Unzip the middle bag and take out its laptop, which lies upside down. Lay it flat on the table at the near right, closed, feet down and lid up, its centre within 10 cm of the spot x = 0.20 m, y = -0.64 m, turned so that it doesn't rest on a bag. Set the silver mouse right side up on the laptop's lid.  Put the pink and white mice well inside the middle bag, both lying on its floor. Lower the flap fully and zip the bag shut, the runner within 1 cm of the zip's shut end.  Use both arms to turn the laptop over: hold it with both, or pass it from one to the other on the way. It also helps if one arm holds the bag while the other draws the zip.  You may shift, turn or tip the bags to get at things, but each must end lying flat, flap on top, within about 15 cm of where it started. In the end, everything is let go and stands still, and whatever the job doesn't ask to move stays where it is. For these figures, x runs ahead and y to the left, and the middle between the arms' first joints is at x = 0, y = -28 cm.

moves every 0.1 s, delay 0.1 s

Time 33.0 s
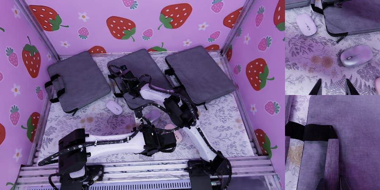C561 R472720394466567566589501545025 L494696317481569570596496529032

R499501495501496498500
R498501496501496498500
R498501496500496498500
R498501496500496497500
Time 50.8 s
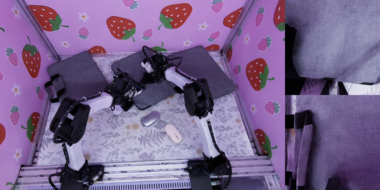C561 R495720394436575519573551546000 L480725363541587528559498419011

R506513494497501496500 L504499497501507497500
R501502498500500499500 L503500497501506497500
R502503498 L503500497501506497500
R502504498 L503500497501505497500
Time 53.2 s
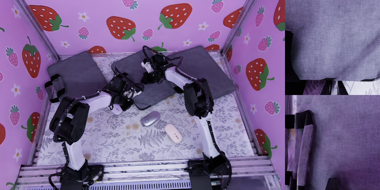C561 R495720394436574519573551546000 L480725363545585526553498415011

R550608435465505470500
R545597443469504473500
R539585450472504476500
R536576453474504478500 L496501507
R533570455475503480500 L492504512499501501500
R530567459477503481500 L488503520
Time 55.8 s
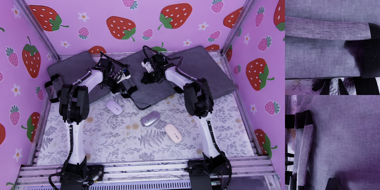C561 R495720395436574519573551546000 L466725386552585510550480416012

R521553468482502486500 L456505575518487508500
R521552468482502486500 L456505577519487508500
R521552468482502486500 L455505579520487508500
R521552468482502486500 L455505579520488508500
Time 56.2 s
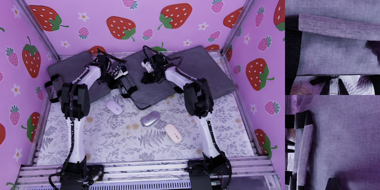C561 R495720395436574519573551546000 L461725392551585510553478418012

R521552468482502486500 L457506577520489509500
R521552468482502486500 L462508569518490509500
R521552468482502486500 L468509560516491508500
R510526483491501493500 L474505551515492507500
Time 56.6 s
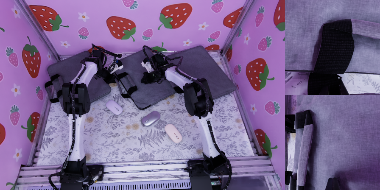C561 R495720395436574519573551546000 L454725404549586517558483420012

R500500498500500500500 L480501540514493506500
R500490497 L485502530511494505500
R501479496 L487502526510495505500
R501462496 L488502525510495505500
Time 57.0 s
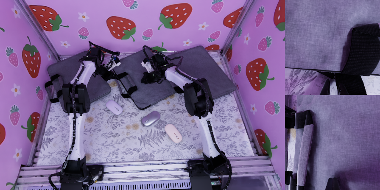C561 R495719395436574519573551546000 L451725409546586522560488421011

R501446496 L488503524509495505500
R500432501 L488503522508495504500
R498419509506500503500 L486503520507495504500
R497421515510500505500 L486503517505495504500
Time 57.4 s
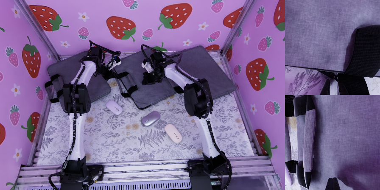C561 R497715390441580510576550540000 L451725412546585526561492421011

R497432514510500506500 L487503513504496503500
R498452510509500505500 L489503509502497503500
R498460511509500505500 L493503503501498502500
R497461514511500506500 L494503500
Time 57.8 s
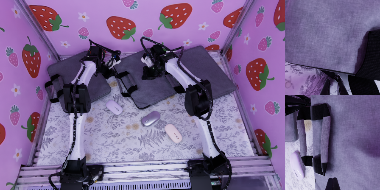C561 R497706390442581509577550540000 L450725416543585531562497422011

R495459517513500507500 L496504497
R494456519514500507500 L497503496
R494456519514500508500 L497504495
R495458518514500507500 L498503495
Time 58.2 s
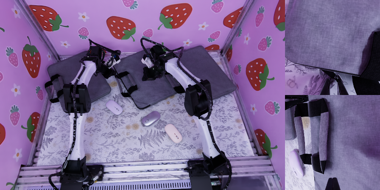C561 R497706390442581509577550539000 L449725416542585533563499422011

R496465514511500506500 L498503495
R498471509509500505500 L499503494497500501500
R498474506507500504500 L499503492496500501500
R498482503504500503500 L499503492496500501500
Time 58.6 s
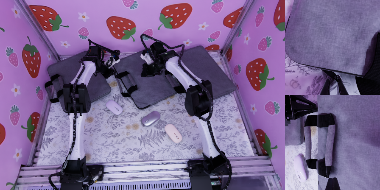C561 R495700393439578515575550543000 L449725417543584534563499423011

R499494500 L500503492496500501500
R500504499 L499503492496500501500
R501508498 L499503492496500501500
R501508498 L499503492496500501500
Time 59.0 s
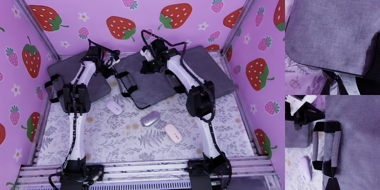C561 R495695394437576518573550546000 L449725417543584534563499423011

R501508498 L499503492496500501500
R501507498 L499503493497500501500
R501507498 L500502494
R501507498 L500502494
R501507498 L500502495
R501507498 L500502496
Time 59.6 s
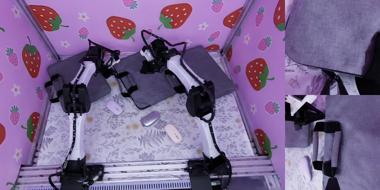C561 R495695394437575518573550546000 L449725417542584534564499423011

R501507499 L500502496
R501507499 L500502496
R501506499 L501502496
R500506500 L500502497
R500505500 L500502497
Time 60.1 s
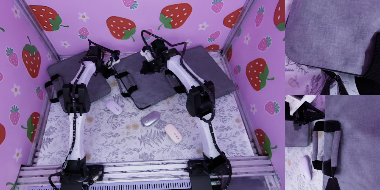C561 R495695393437576517573550545000 L449725417542584534564499423011

R500505500 L500502498
R500504500 L500502498
R500503500 L500502498
L500501498
L500502498
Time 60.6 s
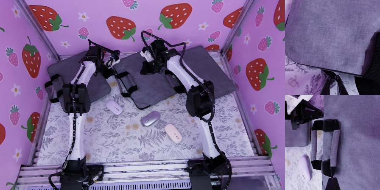C561 R495696393438576517574551545000 L449725417542584533564499423011

L500502498
L499501499
L500501499
hold
hold
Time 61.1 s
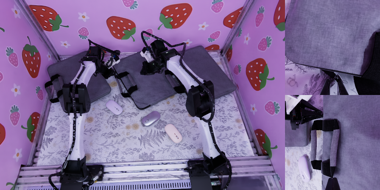C561 R495697393438576517574551545000 L449725416542584533563498423011

hold
hold
hold
L499501501500500500517
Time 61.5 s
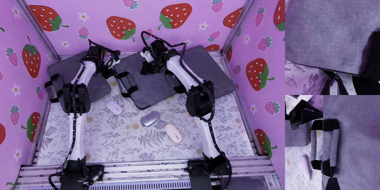C561 R495697393438576516574551545000 L449725416542585532563498423011

L499501501500500500517
L501499505502500499511
L503494515507501498500
L503493518509501498500
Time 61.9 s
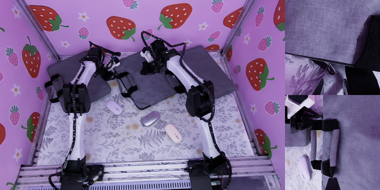C561 R495697393438576517574551545000 L448727411540588525564492424027

L503492518509501498500
R498499499503500499500 L500488514508500498500
R497498498505501497500 L497483510507500498500
R496497497508502496500 L491476503505500498500
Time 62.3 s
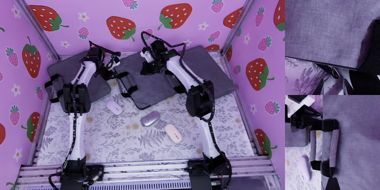C561 R495698393438577516574550544000 L448727413540587528564495423027

R495487499512502495500 L487469498504499498500
R490477499518502494500 L487459492501495495500
R486468501523503494500 L488448487499491493500
R486466502527504492500 L491436482495483489500
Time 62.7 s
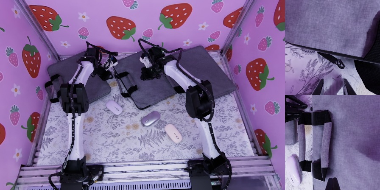C561 R495705390444581520578543545000 L444726412541587528565493425027

R486467504528505491500 L493429476491476485500
R487470507529506491500 L498436473488472483500
R489471508529506491500 L501447472486471482500
R491472508528506491514 L505461472485470482494
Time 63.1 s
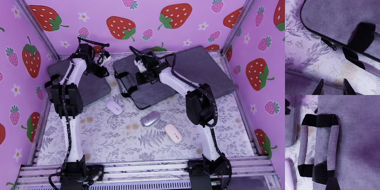C561 R489705387452580536582526551000 L441711405544585529578480441027

R492471509527506492506 L508471473485470482494
R493472510525505493509 L509475473485469481491
R494473510523505494500 L511473477487467481494
R497479510519504497524 L512470480488466481491
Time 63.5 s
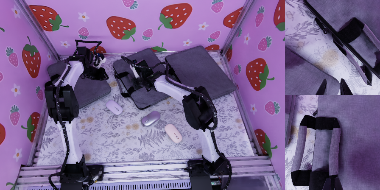C561 R486707386461577550585509552008 L443709395548584525587459471018

R499484509516503499519 L513469482489466481494
R500489509513503500525 L513470482489466481494
R499490509511502501515 L513472481489466481500
R497492508510501502509 L513474482489466481500
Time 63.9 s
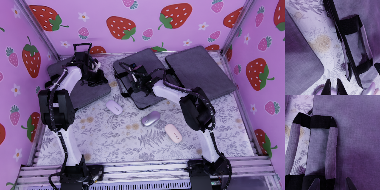C561 R487711386465574557586501551040 L445707386551581528583445509008

R496498507508501502500 L515474483490468482500
R496503505506501501500 L513475489493474485493
R496504505506501501500 L510476494496480487493
R496503505505500500500 L507479500500487491500
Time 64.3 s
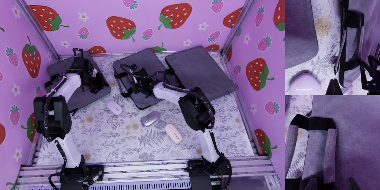C561 R486713387464571560586501551044 L448705379553579532568438539000

R497501503504500500500 L505482501502492494500
R497496504504500500500 L504483501503496496500
R497494503504501500500 L504482501504498497500
R498494503504501499500 L504482500504499498500
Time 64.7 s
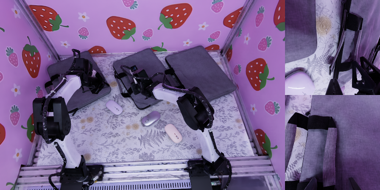C561 R486715388463570561586501551044 L448704379553577534562437547000

R498495502503500499500 L504483500505499498500
R499495502 L504485500504500499500
R499496501 L503490500503500499500
R499496501 L502496500
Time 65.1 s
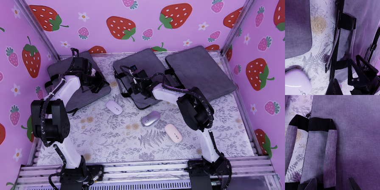C561 R486715388464569562586500551044 L449700379554575537560434545000

R499497501
R499497501
R499497501
R500497501
R500497501
R500497501
R500497501
R500498501
R500498501
R500498501
R499498501
R498504505501501500500
R496511509501502500500
R493518513
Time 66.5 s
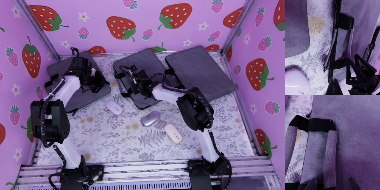C561 R485714388464569563586499551044 L449700379554575538560434545000

R491526515499503500500
R492527513498502499500
R493522511
R496510506
